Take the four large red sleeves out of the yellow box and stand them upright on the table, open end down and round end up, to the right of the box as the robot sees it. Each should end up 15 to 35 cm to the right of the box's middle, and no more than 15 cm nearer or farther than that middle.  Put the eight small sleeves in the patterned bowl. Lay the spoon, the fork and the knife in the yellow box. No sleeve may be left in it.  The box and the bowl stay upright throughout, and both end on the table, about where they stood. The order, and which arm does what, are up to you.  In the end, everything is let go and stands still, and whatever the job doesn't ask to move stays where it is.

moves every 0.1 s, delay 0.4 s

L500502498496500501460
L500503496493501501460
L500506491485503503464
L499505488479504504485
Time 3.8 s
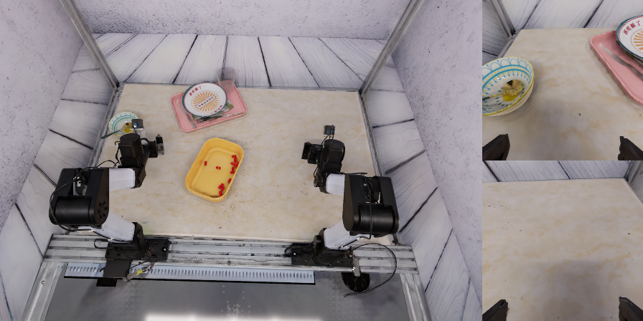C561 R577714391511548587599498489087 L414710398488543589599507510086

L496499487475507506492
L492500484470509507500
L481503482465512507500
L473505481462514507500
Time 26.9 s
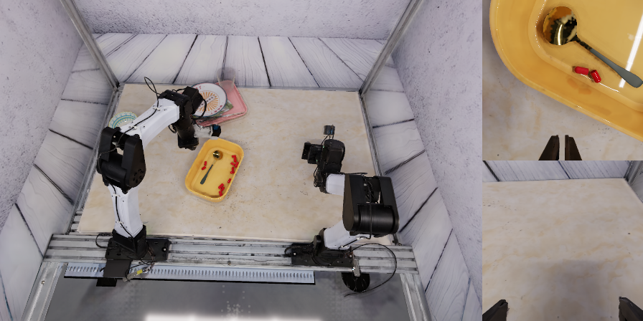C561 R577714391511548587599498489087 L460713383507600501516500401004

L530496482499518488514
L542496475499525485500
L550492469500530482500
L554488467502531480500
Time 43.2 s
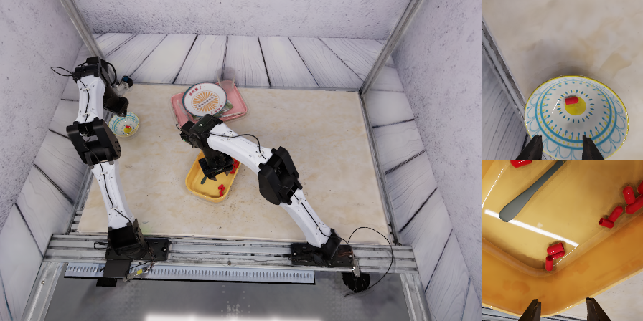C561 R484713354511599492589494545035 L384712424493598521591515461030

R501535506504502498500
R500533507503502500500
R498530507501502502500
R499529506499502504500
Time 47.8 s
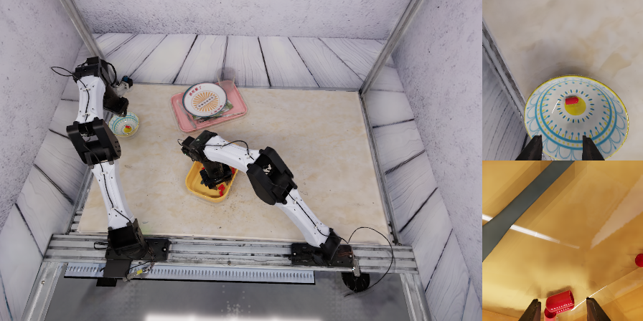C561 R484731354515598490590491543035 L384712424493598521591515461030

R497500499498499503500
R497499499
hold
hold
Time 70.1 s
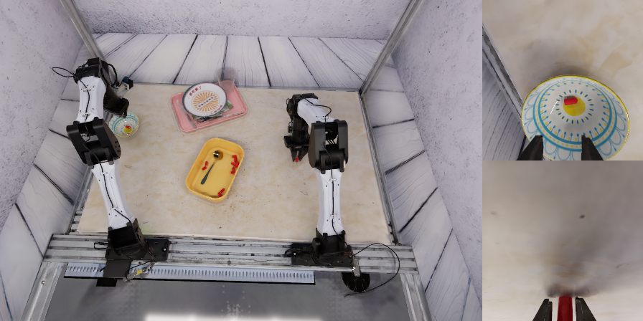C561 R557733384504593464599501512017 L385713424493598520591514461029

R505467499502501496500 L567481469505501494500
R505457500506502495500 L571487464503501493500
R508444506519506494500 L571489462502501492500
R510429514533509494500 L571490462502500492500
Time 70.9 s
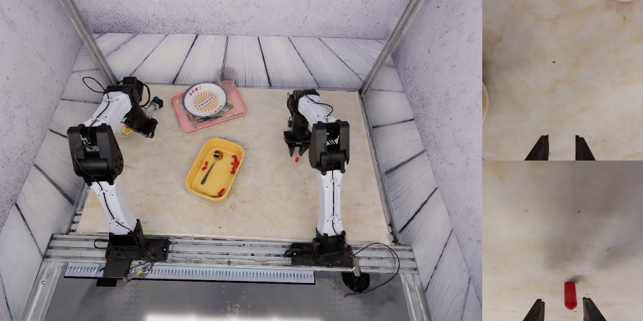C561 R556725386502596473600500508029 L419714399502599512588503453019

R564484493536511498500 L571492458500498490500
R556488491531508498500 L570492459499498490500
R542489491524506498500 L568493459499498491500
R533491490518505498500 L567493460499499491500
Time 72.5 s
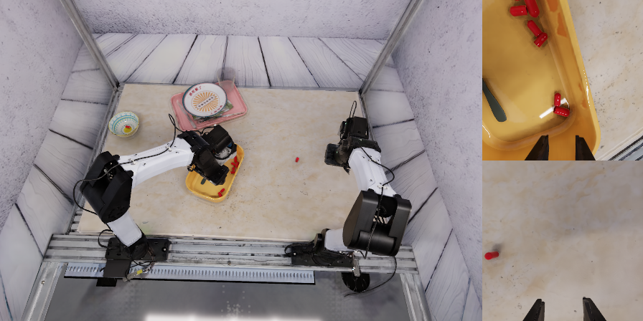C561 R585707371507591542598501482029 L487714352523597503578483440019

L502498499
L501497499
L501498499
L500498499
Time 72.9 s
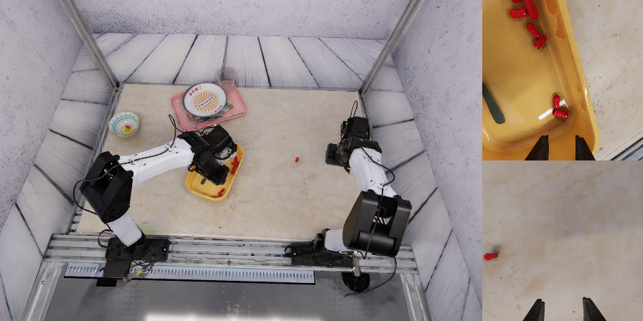C561 R586707371508590542598500482029 L487714352524597503578483440019

L501497500
L501498500
hold
hold
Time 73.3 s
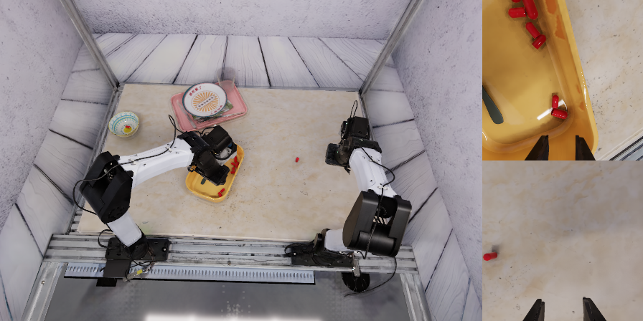C561 R586707371508590542598500482029 L487714352524597503579482441019

hold
L501507501500502499500
L503514502501505499500
L504523503502506498500
L505529504502506498500
L504533505502505499500
L504534505501503500500
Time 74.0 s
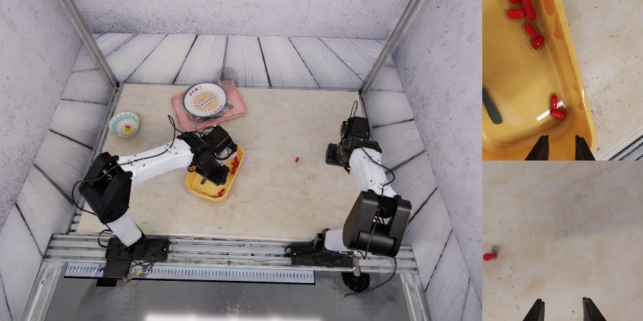C561 R586707371508590542598500481029 L488714352525597503578481440019

L502535504
L500535504500501502500
L497532503502501505500
L494530503503500508500
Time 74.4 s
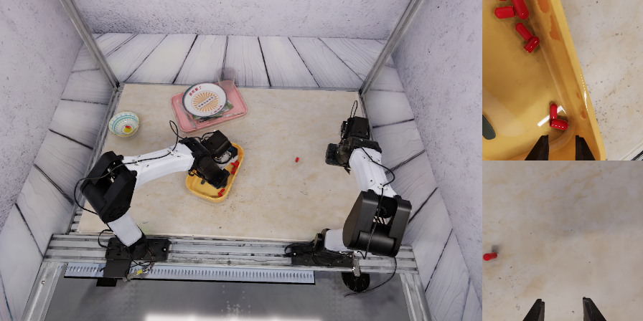C561 R586707371508590542598500481029 L488720352527596504576481437019

L494524502504501510500
L495520499504501510500
L495515500503501509500
L494513501502500507500
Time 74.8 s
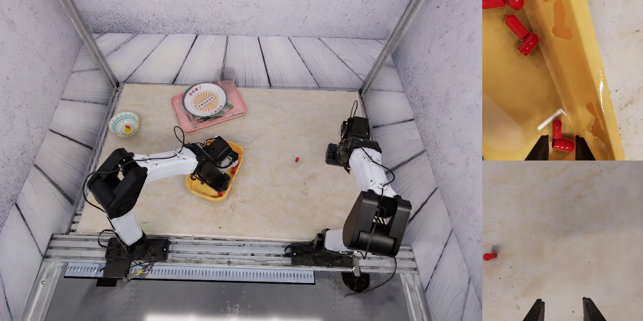C561 R586707371508590542598500481029 L488727352527596503576481437019

L493512502501499505500
L494512502500499505500
L494512501499499504500
L494512501499499504500
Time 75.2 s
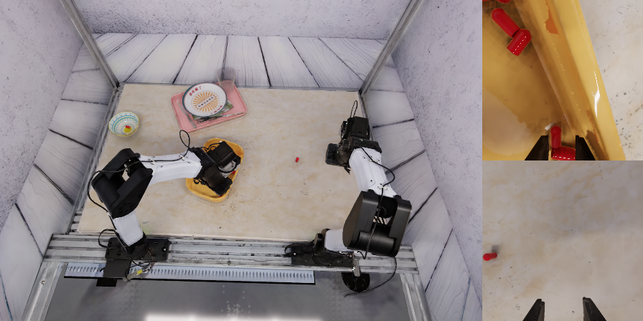C561 R586707371508590542598500481029 L489731351522597507575488434019

L495509501499499503500
L497506500
L498502500
hold
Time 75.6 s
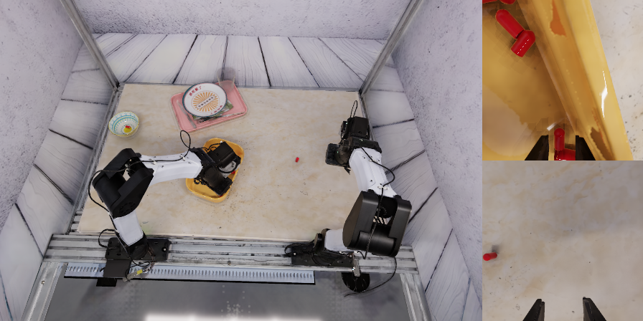C561 R586707371508590542598500481029 L489731352521597508575490435019

hold
L499501499500500501487
L500501499500500500487
L500501500500500500495
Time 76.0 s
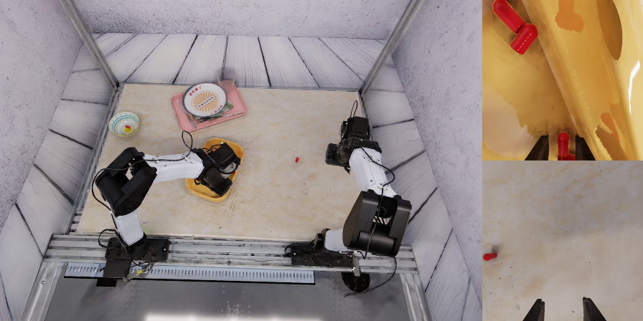C561 R586707371508590542598500481029 L488733352518598508575491435019

hold
hold
hold
hold
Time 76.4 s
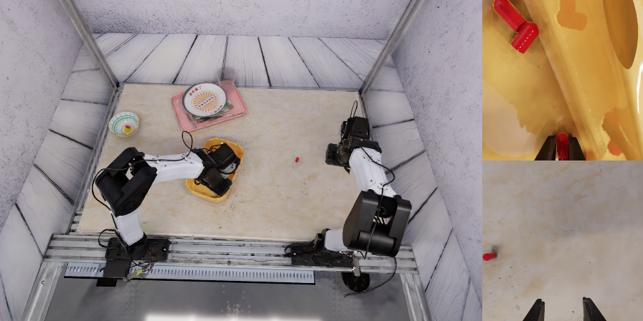C561 R586707371508590542598500481029 L487733352518598508575491435008

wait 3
L497491498499500501500
L494482496498500502500
L489467492496501504500
L485451489495501505500
L483434499498500502500
L480425508500498500500
L458443525501492500500
L440465536500487501500
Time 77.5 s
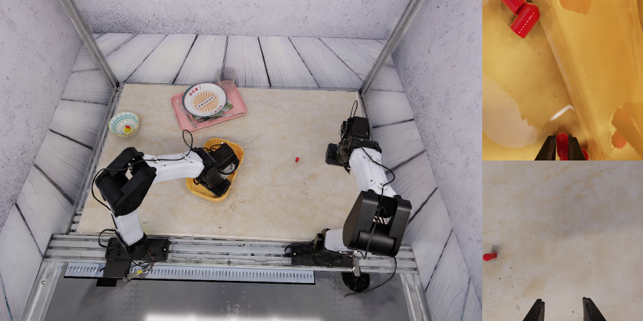C561 R586707371508590542598500481029 L486733350515599505576492435008

L423484540498484503500
L421489540497483504500
L425489540498484503500
L428489541499484503500
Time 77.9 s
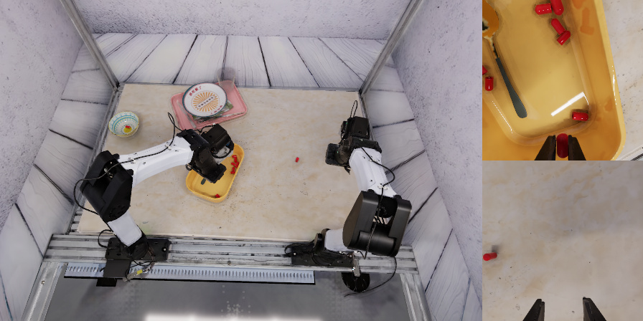C561 R586707371508590542598500481029 L479714357515599508580492441008

L427493541498484504500
L426494540497483504500
L426493540497483504500
L426493538497482504500
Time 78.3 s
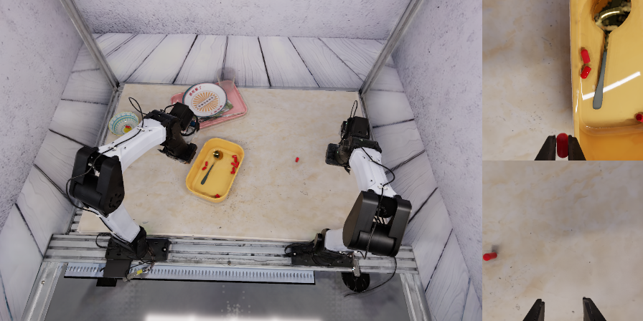C561 R586707371508590542598500481029 L453712373510599508593494463008

L426492536497482504500
L426493534496481504500
L429493532496482503500
L432494529496482503500
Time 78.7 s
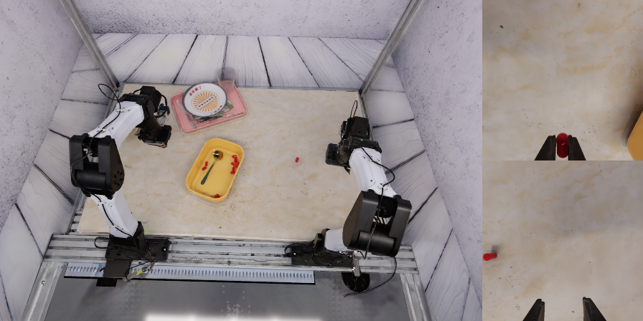C561 R586707371508590542598500481029 L432712388506600508599496484008

L441494525497484502500
L448494523498485502500
L455503525501487502500
L460513527503489502500
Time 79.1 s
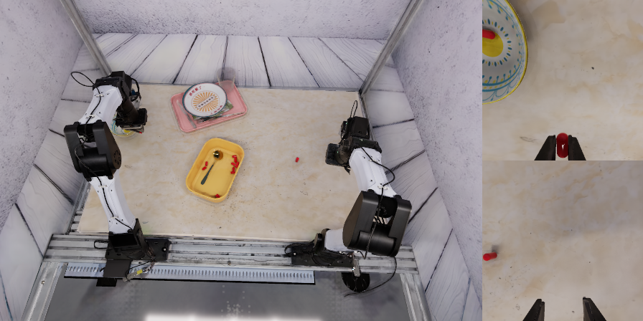C561 R586707371508590542598500481029 L404712406500600509600499509008

L474527517502493502500
L485534510502496501500
L496531498499499500500
L499524495498499500500
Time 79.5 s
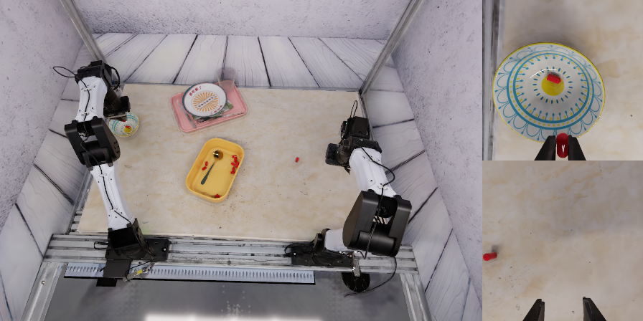C561 R586707371508590542598500481029 L386713419495599512597502524008

L498507499
L497498501
L497494502
L497494500
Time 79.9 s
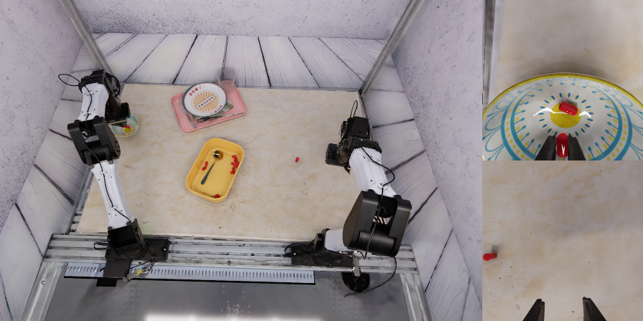C561 R586707371508590542598500481029 L382726420496600508596502528008

L497493499
L498493499
L498494499
L498494499
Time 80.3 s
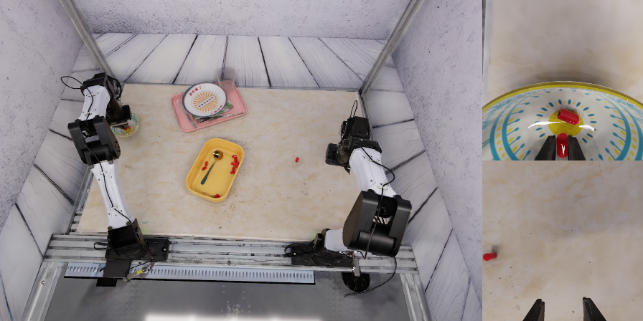C561 R586707371508590542598500481029 L382729420495600509596502528008

L499494499
L499494499
L499494499
L499494499
L499494499
L500495499
L500496500
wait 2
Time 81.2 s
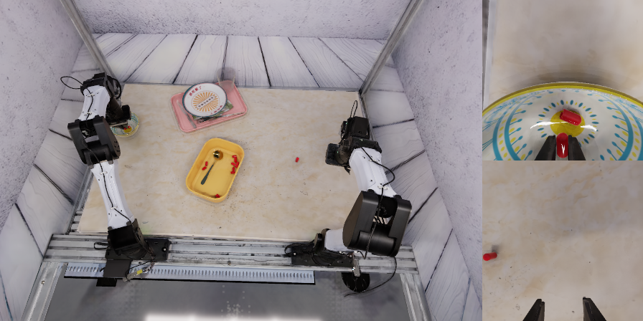C561 R586707371508590542598500481029 L382729420495599509596503529008

hold
hold
hold
R493500496498500499495 L500500501501501500514
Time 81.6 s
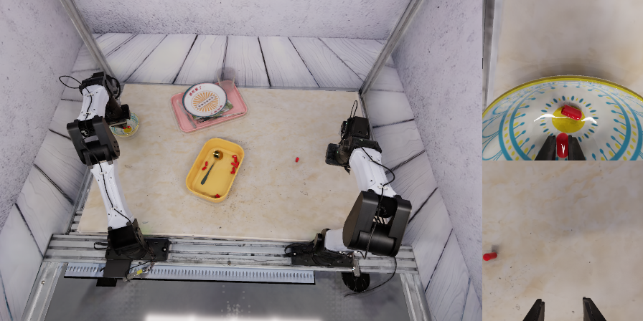C561 R586707371508590542598500481029 L382727420495599509596503529008

R485501492496499498495 L500500501501501500514
R471502484492499497495 L501492499500500499510
R460502478489498496500 L502484497499500499500
R447500473487496496500 L502469495
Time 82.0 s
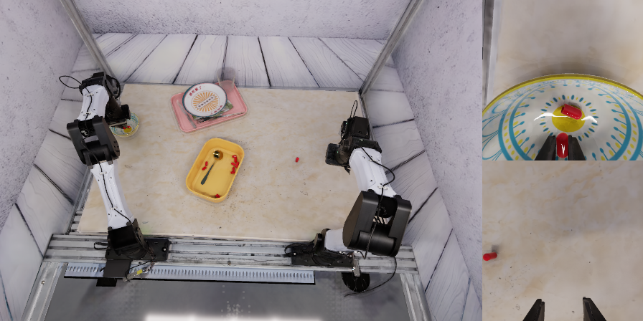C561 R586707371508590542598500481029 L382727420495599509596503529008

R439498471486494495500 L502459495
R432498470485492496500 L501462497502501500500
R429500469483491496500 L501470499503501500500
R429503467482491496500 L502487497
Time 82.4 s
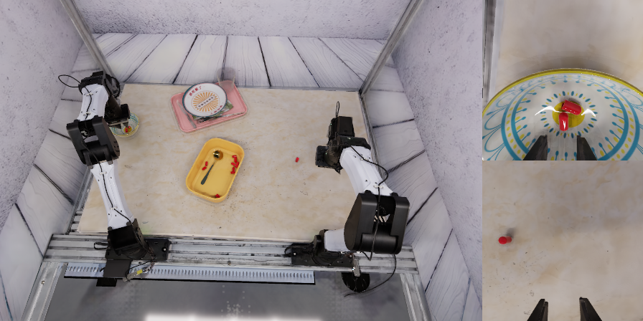C561 R575708368508594535599496488024 L382725420495599509596503529021

R429503466482490495500 L501494498
R430502466482489496500 L501496500
R430501466482488496500 L500497500
R430501465481488497500 L500497501
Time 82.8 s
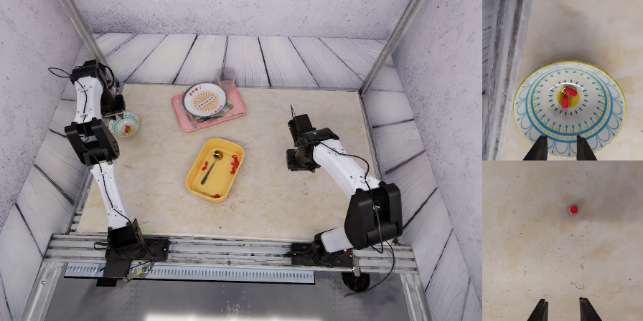C561 R549706362505597523600494505024 L381713421494599513596502529021

R430501464481487497500 L500498501
R435501466481487498500 L500498501
R442501467482488497500
R450501470484489497500
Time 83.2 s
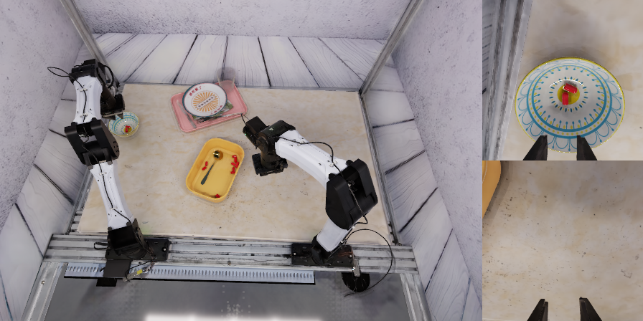C561 R522706356504599510597494524024 L381712420494599512596502529021

R456501472485490497500
R461507475487489498500
R465512479488489499500
R480520484489491498500
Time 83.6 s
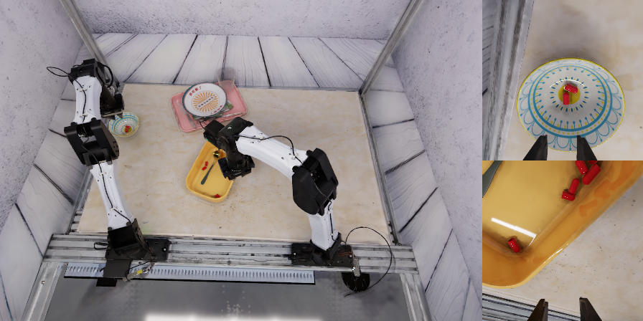C561 R496706351502600498592499540024 L381712420494599513596502529021

R493524488491493497500
R503518490493495496500
R505511492495497497500
R505509493496498497500
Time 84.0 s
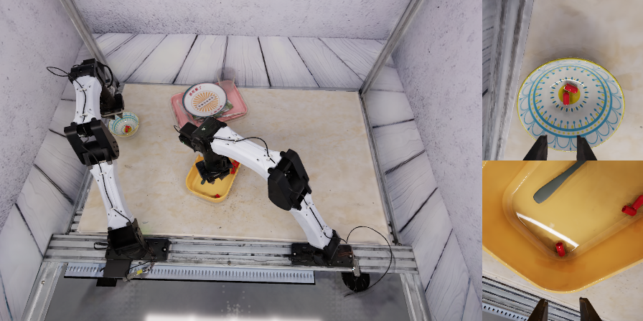C561 R480707348499600490587506549024 L381712420494599513596503528021

R505508493496498497500
R506508493496498497500
R506509493496498497500
R506508494496499497500
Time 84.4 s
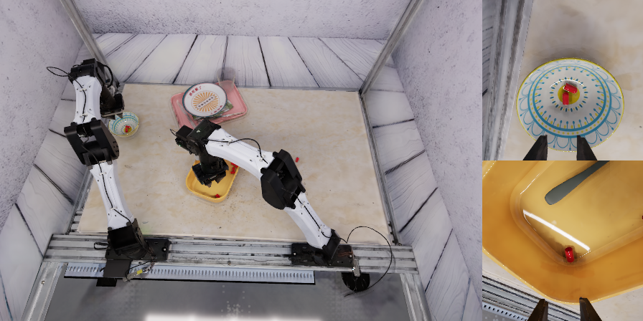C561 R478711347500599487585507552024 L381712420494599513596502528021

R504506495497499498500
R503503497
R502501498
hold
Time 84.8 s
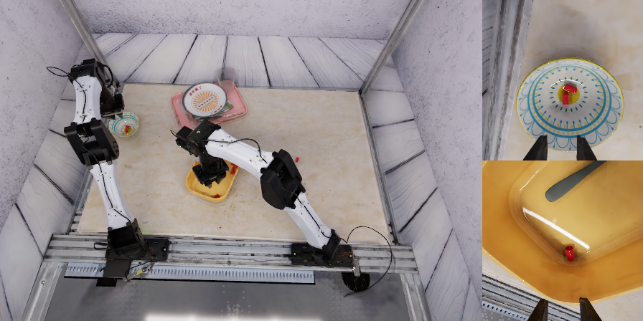C561 R478712346501599485585507553024 L381712420494599513596502528021

hold
hold
hold
R499507502501500500500
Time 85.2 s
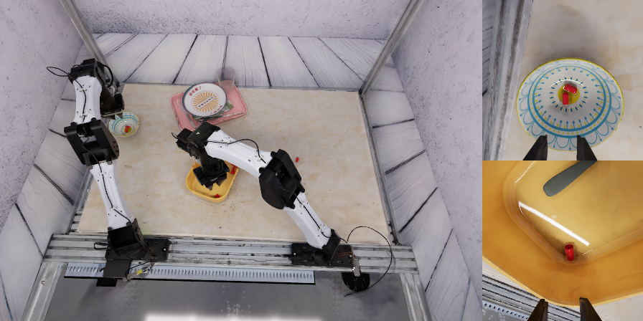C561 R479713345502599483584508553024 L381712420494599513596502528022

R497516503502500501500
R495526505502500502500
R492530507503500504500
R490529509504500505500
R490529508504500505500
R491528507503500504500
R492528506503500503500
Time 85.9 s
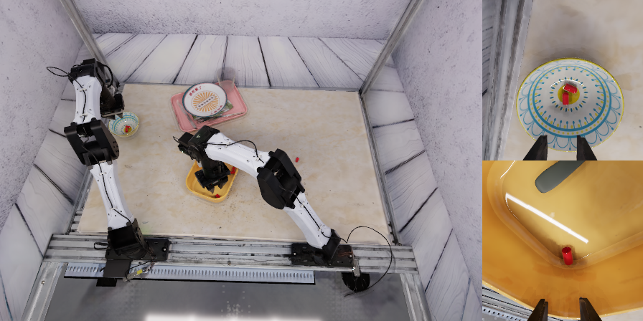C561 R480718344504598481584507553024 L381712420494599513596502528022

R495524504502500502500
R498520502501500501500
R497512503
R496507503
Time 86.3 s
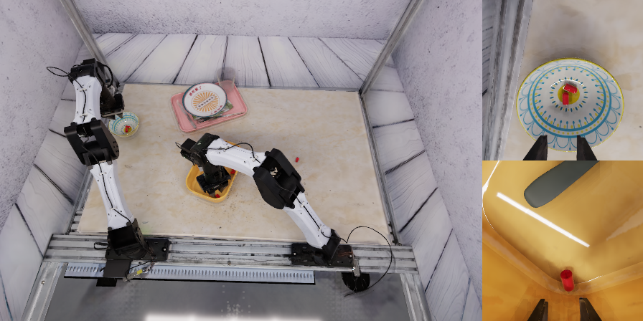C561 R480727344503598482584507554024 L381712420494599513596502528022

R496504503
R497504503
R497503503
R497503502
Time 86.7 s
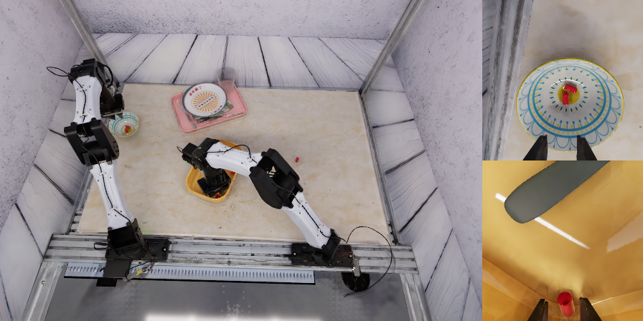C561 R480732344503598482584507554024 L381712420494599513596502528022

R498503502
R499502501
hold
hold
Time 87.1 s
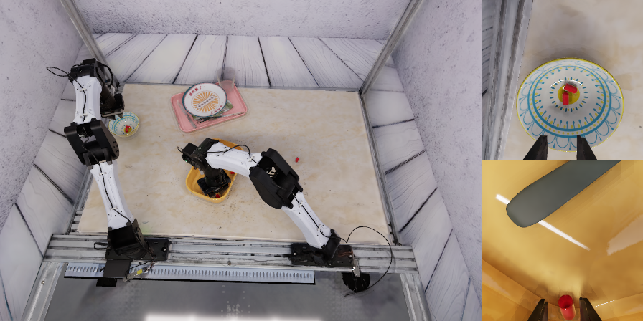C561 R480732344503598482584507554024 L381712420494599513596502528022

hold
hold
R500500500500500499484
R500500500500500499484
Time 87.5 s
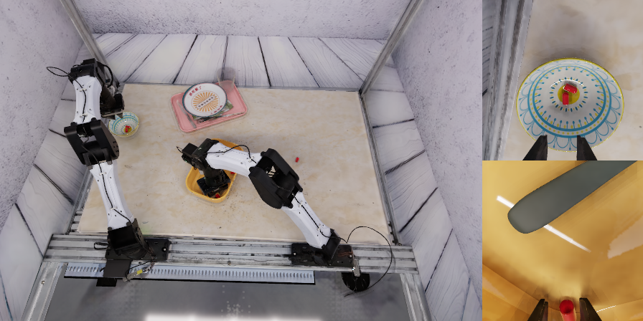C561 R479733344502599483584508554024 L381712420494599513596502528022

R500500500500500499492
hold
hold
hold
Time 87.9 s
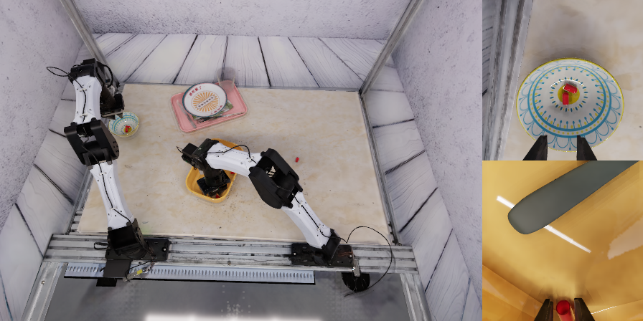C561 R479733344502599483584508554016 L381712420494599513596502528022

R500499501500500500504
R500499501
hold
hold
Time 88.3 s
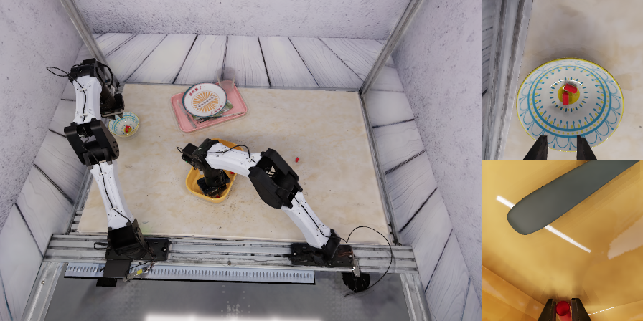C561 R479733344502598483584507554011 L381712420494599513596502528022

R503490499500500499500
R505480499499500498500
R510463497498500496500
R513449496497501495500
R517439503499502497500
R520433510501503499500
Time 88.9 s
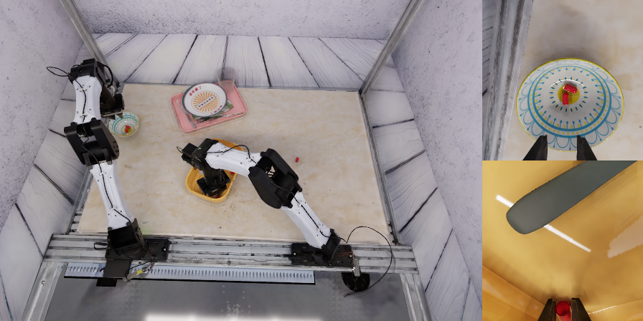C561 R480732344503598482584507554011 L381712420494599513596502528022

R541447527504504501500
R559461541506504503500
R578474545505504501500
R583484547505504500500
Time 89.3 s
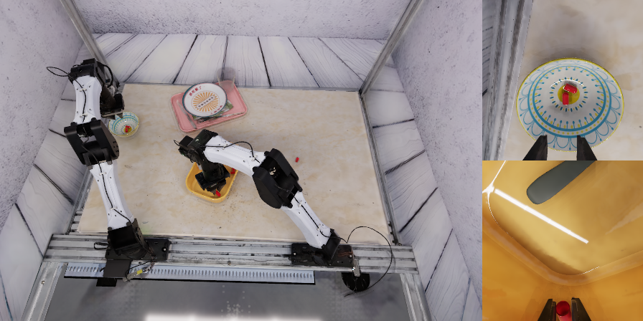C561 R480721345505598480585506553011 L381712420494599513596502528022

R579490545505503500500
R576491542505502500500
R570489540506502501500
R567488539506502501500
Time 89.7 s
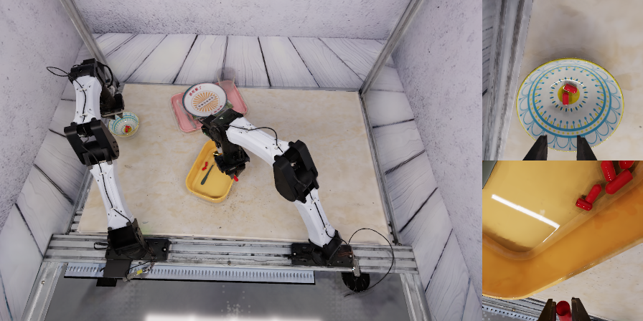C561 R496712354505598481588505547011 L381712420494599513596502528022

R557491537507502501500
R549495536508503501500
R536510532509504501500
R527524530510505501500
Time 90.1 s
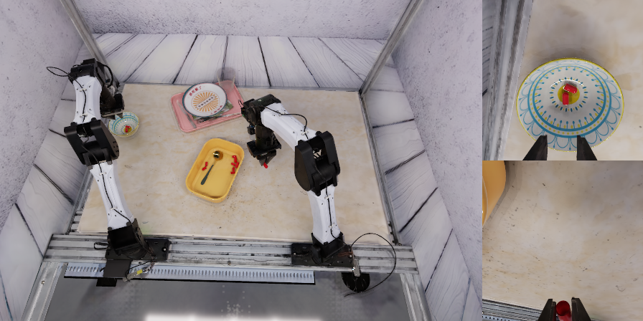C561 R525712369505598480593503537011 L381712420494599513596502528022

R515535520507504501500
R508541510504503500500
R502536506503501500500
R500529505502500500500
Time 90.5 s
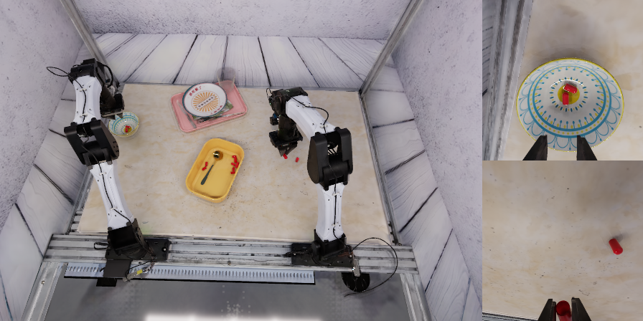C561 R541712378504598483595502530011 L381712420494599513596502528022

R500522505
R500519504
R501516501
R501513501
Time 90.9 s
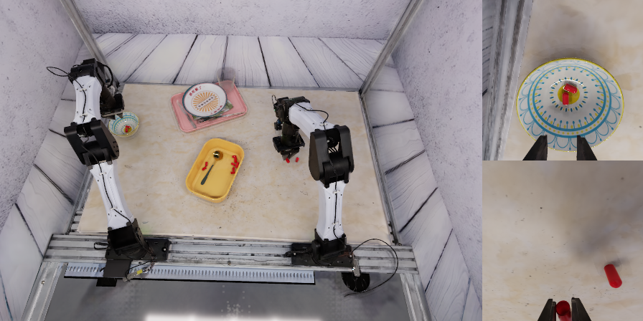C561 R545725380504599484596501527011 L381712420494599513596502528022

R501511500501500500500
R501510499
R501508499
R501506499
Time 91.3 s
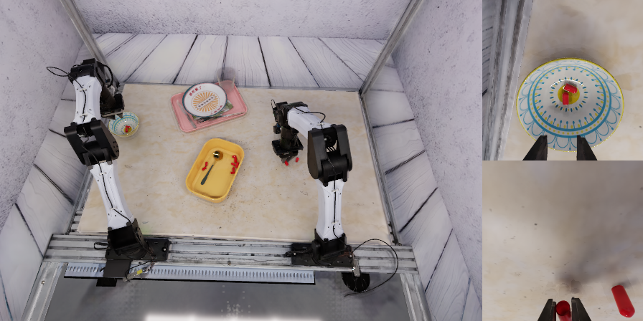C561 R545730381503599485596501527011 L381712420494599513596502528022

R501503500
R501502500
R501502499
R501502499
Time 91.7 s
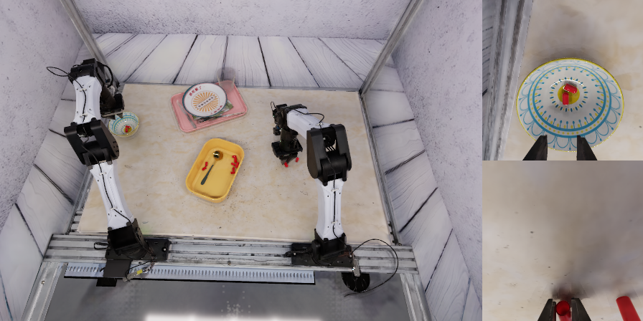C561 R545733380503599484596501527011 L381712420494599513596502528022

hold
hold
hold
R501501500500500499516
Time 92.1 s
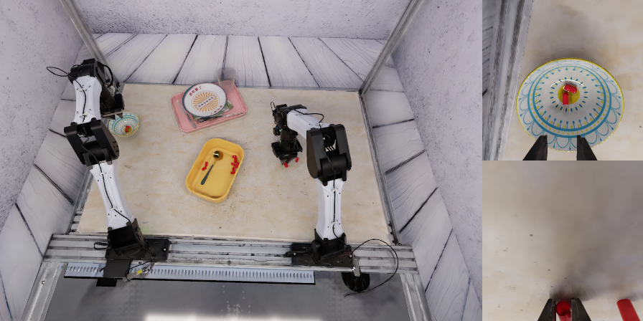C561 R545733380503599485596501527011 L381712420494599513596502528022

R500501499500500499516
R500500500500500499512
hold
hold
hold
